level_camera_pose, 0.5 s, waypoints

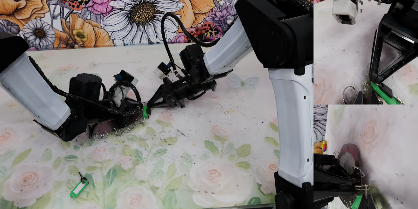R -27 492 496, -87 50 -6, 45 82 35, 2. L -69 487 484, 71 41 57, 63 -1 -78, 10. Camera 512, -1 71 71, 100 2 0
R493623374413550494545582535002 L483622371571541557563499422010

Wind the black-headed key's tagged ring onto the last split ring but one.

R493623374413549494545583535000 L483622371571541557563499422011
